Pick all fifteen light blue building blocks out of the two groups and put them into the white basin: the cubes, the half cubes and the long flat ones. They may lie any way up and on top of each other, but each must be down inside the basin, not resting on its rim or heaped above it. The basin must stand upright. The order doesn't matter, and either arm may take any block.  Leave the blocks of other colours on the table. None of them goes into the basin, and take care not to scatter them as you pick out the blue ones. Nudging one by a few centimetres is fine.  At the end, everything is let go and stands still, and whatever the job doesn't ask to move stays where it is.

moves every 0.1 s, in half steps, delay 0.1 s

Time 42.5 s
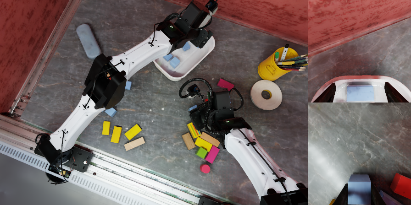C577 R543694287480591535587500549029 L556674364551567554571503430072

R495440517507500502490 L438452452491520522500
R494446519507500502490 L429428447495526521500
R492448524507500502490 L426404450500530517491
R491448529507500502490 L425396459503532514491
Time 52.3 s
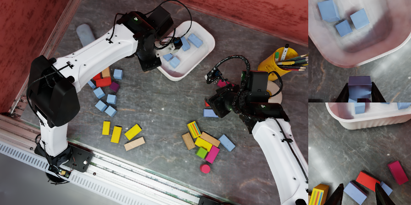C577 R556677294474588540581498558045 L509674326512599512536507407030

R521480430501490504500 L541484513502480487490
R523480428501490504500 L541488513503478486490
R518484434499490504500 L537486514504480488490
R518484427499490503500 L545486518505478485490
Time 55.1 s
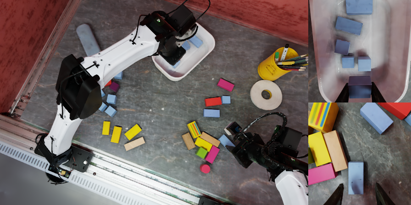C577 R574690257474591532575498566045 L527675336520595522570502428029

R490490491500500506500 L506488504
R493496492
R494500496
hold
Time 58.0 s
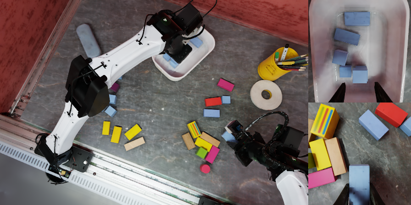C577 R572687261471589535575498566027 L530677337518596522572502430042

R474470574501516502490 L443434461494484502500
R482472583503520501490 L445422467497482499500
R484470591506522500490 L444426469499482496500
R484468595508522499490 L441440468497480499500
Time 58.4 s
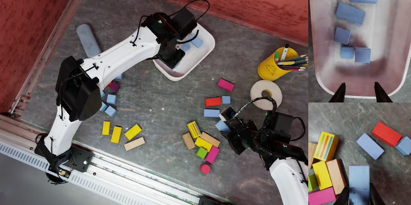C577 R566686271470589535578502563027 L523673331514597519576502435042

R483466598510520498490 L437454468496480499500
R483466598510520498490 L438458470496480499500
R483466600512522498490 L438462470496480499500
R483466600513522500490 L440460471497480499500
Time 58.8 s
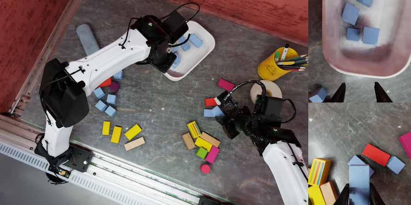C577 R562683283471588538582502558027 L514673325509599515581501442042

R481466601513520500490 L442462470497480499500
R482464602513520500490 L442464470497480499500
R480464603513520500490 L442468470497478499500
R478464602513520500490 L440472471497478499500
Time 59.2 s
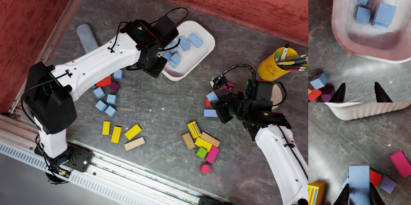C577 R558682295473587542585501553027 L506673321505599512586502448042

R477464600513520500490 L440474471497480499500
R477466600513520500490 L443476472497480499500
R479466599515520499490 L445476473499480496500
R479466599515520499490 L445478471499480496500
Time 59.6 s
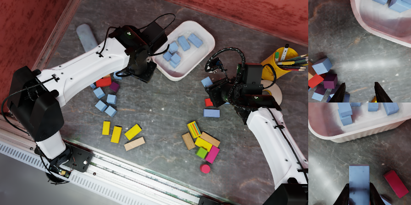C577 R553680310475585546589501546027 L496674315501600508590502457042

R477466600513520500490 L447480471497480497500
R475464601513520500490 L447482471497480497500
R476466598513520500490 L448484470497480497500
R476472592511520500490 L445490465495482498500
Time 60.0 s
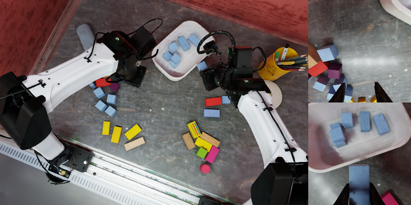C577 R549677324477583551591500540027 L487676311498600505594504465042

R477476589508520499490 L446492464495482498500
R475480590508520499490 L446500462495482498500
R475482588508520499490 L445506461495482498500
R483484559506516500490 L462500471497486497500
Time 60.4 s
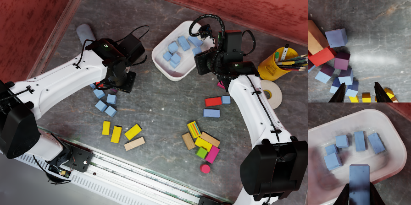C577 R544676338480581555594500534027 L478680306495600501596505473042

R487486552506516500490 L468498476498486494500
R488486549506516498490 L471498479498488494500
R485482559508514499490 L467500474498488494500
R487484545508512497490 L476494481498490494500
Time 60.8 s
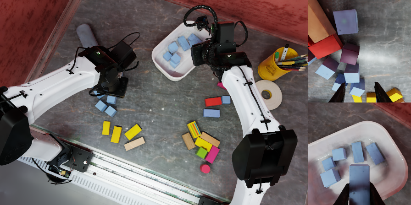C577 R542677346482580557596500530027 L472683302494600498597506478042

R489486534506510498490 L487494488500492494500
R492486531506510498490 L493496492500494494500
R493484534508510497490 L492500490501494496500
R493484532508510497490 L492500490501496496500
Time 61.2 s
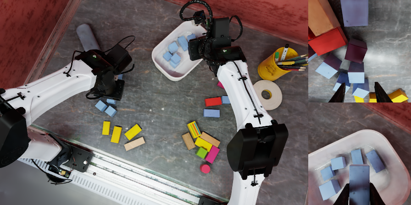C577 R541677349483580558596500527027 L470685301494600497598505481042

R492484531506508498490 L493498492501496496500
R490484531506508500490 L493496494501496496500
R491484529508508499490 L493496494501496496500
R492486524506508498490 L493496494501496496500
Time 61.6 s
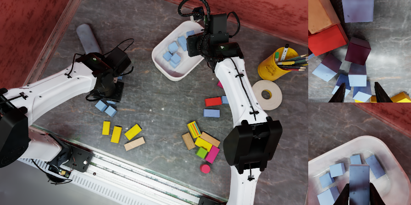C577 R540677352484579559597501526027 L469687300494600497598506481042

R492484520506506498490 L493492494501496496500
R494482519508506497490 L496488495501496496500
R496482512506506498490 L497486497501496496500
R498482511506506498490 L496484495
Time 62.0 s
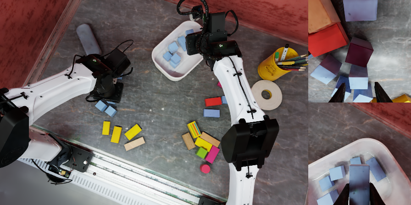C577 R539678354484579559597501525027 L469689300494600498598505482042

R498482511506506498490 L495484493
R497480514508506497490 L495484493
R496482512508504497490 L495486493
R497490510 L495492493
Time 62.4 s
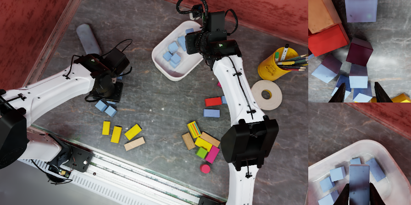C577 R539676354485579560597500524027 L469687300496600499598504483042

R500496506 L497496492
R502496506 L498500494
R501498504
R501498504
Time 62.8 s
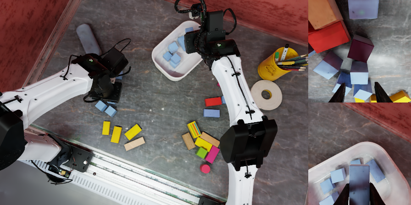C577 R539676355486578561597499523027 L468687299496600497599504483042

hold
hold
hold
hold
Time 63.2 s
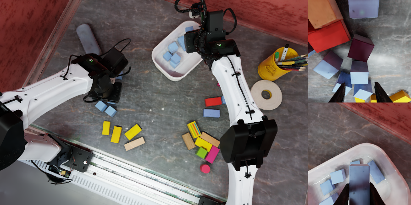C577 R539675355486578561597499523027 L468687299496600497599504483042

hold
R498530505 L500518500
R496558512 L500534500502502499500
R495586515 L500542500
R495606510 L504540505
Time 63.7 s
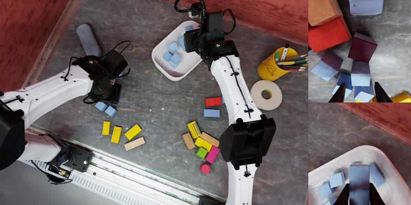C577 R538680358486577563597499523027 L467690298495600497599504483042

R495588504 L508530510
R496558501 L509524512
R494522502 L507518508
R494502502 L504516505
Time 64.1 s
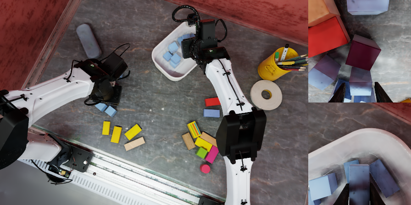C577 R538692358486578561597499523027 L468692299497600498599503483042

R494500500 L501514504
R494504496 L501514502
R495506493 L501514502
R495506493 L501514502
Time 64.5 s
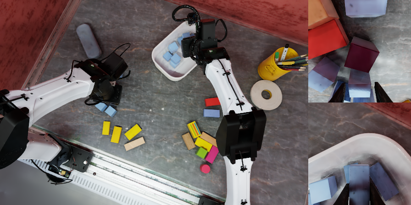C577 R538691359486577562597499523027 L468692299497600499599503483042

R495506493498500501514 L500510500498502501477
R496502495498498501514 L500506500498502501477
R497498497500500500511 L500502500500502500488
R500494500 L500502500498502501490
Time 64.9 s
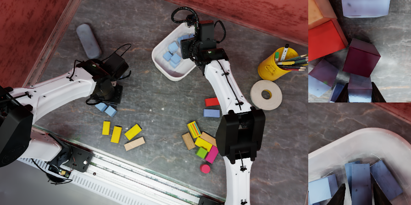C577 R538693358486578561597499523040 L468693299497600498599503483029

R500494500 L500502500500502500490
R500492500 L500502500500502500490
R500454511 L500478500
R497414522 L501454502
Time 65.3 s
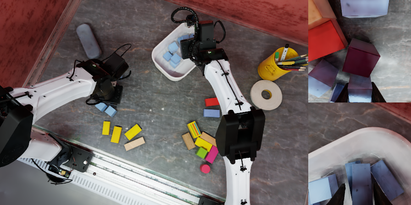C577 R538693357486578561597500523040 L468693299497600498598503482029

R503400509500492500500 L509430507
R515420484497484497500 L518410515503502497490
R534480441482474492500 L537414527511508494490
R539488422479464490500 L547424530512514493490
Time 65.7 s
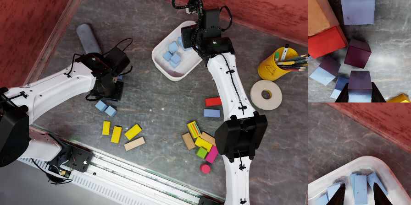C577 R537680359484577562596498528040 L471685302497600498598503482029

R549460425489458493500 L557438534512518493490
R549430431498454494500 L563448539515520494490
R542420434503450497500 L567460544513520495490
R534430430503448497500 L565464544515520494490
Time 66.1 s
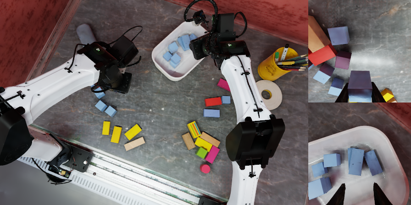C577 R546678348477582552590497544040 L481678308502600505596500472029

R529448423499446496500 L569464549517520494490
R532464418495444498500 L570462551519522493490
R533474415494444496500 L573464554519522493490
R535476410492444496500 L575466553519522493490
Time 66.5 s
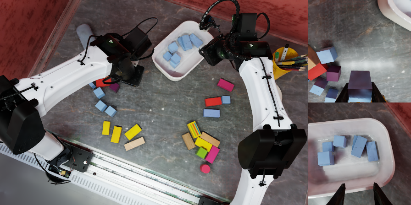C577 R551674340470584546579495561040 L491675314505599509593498464029

R534478407493444498500 L575470553521522492490
R532476407496444499500 L577470553521522492490
R531482405496444499500 L578472557523522492490
R529486406494444500500 L581472560524522491490
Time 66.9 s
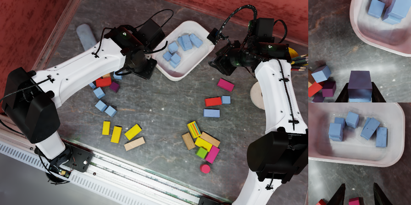C577 R559675328463587533560495580040 L503672322510598515588498453029

R529490406494444500500 L583472559524522489490
R529492404494446500500 L583472559524524489490
R530502402492446501500 L585474558524524489490
R529510400492448503500 L585476558524522489490
